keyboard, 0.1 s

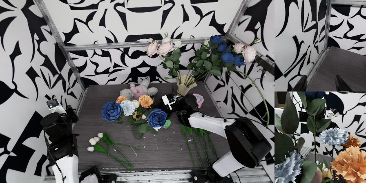R 45 501 317, -96 -10 -27, -25 -16 95, 37. L -381 499 340, -45 23 87, 89 0 46, 41. Camera 824, -2 74 67, 100 3 0

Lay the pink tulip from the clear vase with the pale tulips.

R> a2 f1 s1 i1 L> x1
